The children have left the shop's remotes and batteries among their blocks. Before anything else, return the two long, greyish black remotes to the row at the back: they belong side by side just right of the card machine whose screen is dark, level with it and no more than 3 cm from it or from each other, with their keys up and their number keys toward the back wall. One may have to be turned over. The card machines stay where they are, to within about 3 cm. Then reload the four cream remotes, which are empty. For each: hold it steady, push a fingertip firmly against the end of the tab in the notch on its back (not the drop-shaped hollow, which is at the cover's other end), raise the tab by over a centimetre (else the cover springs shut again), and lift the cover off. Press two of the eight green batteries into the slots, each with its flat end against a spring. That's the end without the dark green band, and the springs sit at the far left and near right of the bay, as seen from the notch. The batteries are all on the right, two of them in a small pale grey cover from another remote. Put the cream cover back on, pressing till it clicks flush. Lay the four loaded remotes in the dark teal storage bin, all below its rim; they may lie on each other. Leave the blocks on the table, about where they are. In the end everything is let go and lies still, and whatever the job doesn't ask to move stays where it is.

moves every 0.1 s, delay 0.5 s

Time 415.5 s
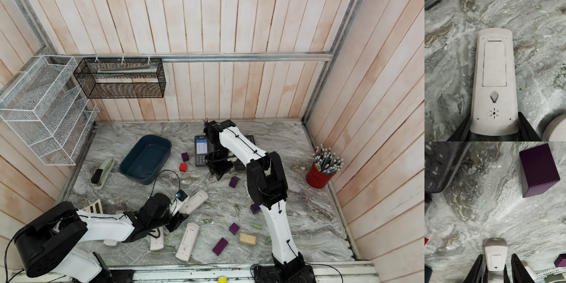C550 R503705376485598484568498427032 L470720346553570548567500426048

R499495501 L513474512508500492500
L512474512508500492500
L513475512508500492500
L513476512507500492500
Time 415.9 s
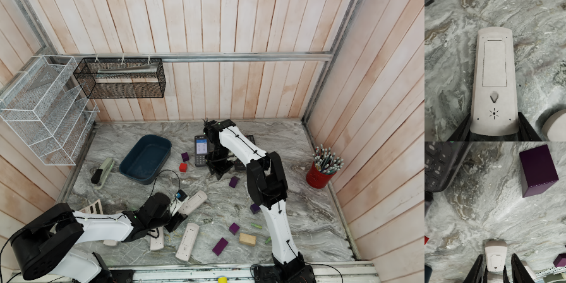C550 R503705375486598484568498427032 L469720345552571547567500426048

L512479511507500493500
L510483510506500494500
L507489507504500496500
L504493504502500497500
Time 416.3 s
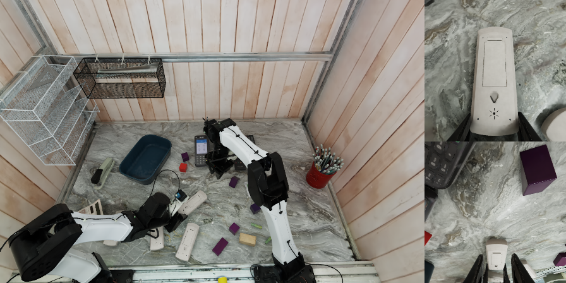C550 R502703376485598485569499427032 L469719345552571547567500426048

L502497502
hold
hold
hold
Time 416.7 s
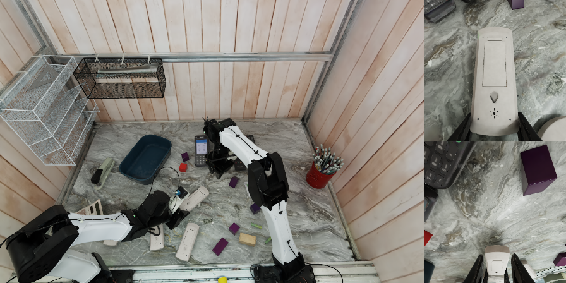C550 R502703376485598485569500427032 L472715347555567550567500426048

L499502499
L499502499
L499502499
L499502499
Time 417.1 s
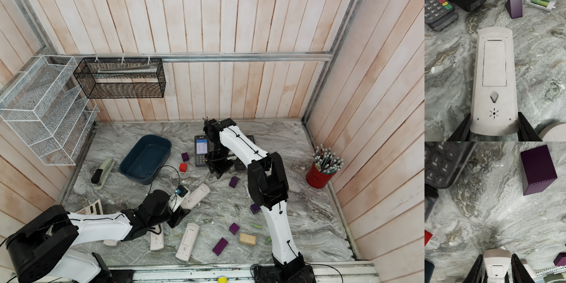C550 R502703376485598485569500427032 L473713348557564551567500426048

L499502499
L499502499
hold
L493480505498496502500
L488459510496492503500
L476449522495489504500
L465456530493487506500
L455487527489488510500
L454512519486491512500
L460519513486495511500
L473517508489499509500
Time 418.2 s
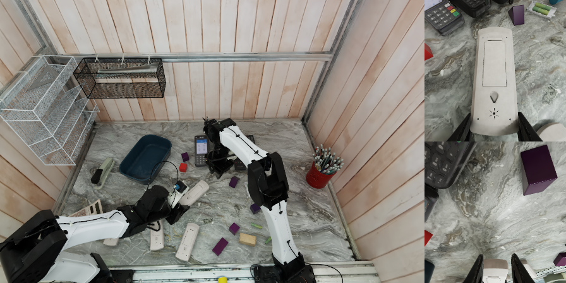C550 R502703376485598486569500427032 L472704351556564553570498429048

L477510512491499507500
L477505516492499505500
L471504523493497505500
L477505517494498505500
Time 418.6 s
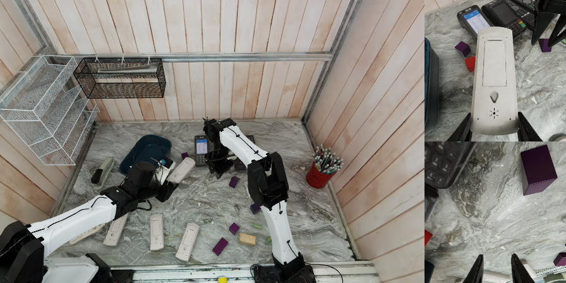C550 R502703376485598486569500427032 L459692364545566560581498442048

L478507516493499505500
L478507517492499505500
L472505523492497505500
L476506517493498504500
